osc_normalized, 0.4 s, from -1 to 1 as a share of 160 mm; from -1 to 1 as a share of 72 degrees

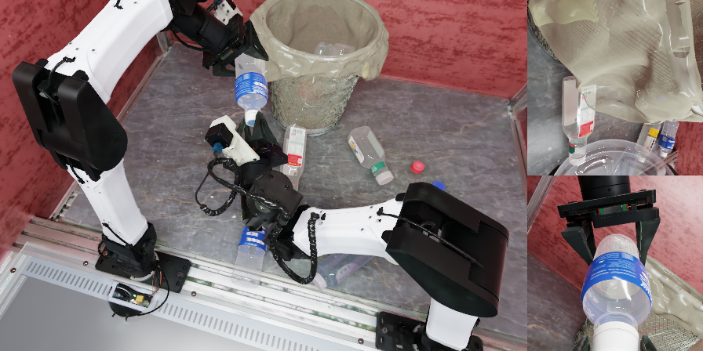R 255 118 252, 94 30 17, 16 -81 56, 29. L 392 156 270, 31 -62 -72, 11 -73 67, 57. Camera -120 2 701, 51 13 -85, 25 -97 0

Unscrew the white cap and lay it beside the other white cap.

[-0.063, -0.024, -0.014, -0.097, -0.030, -0.015, 0.65, 0.001, 0.004, 0.000, 0.000, 0.000, 0.000, 0.30]
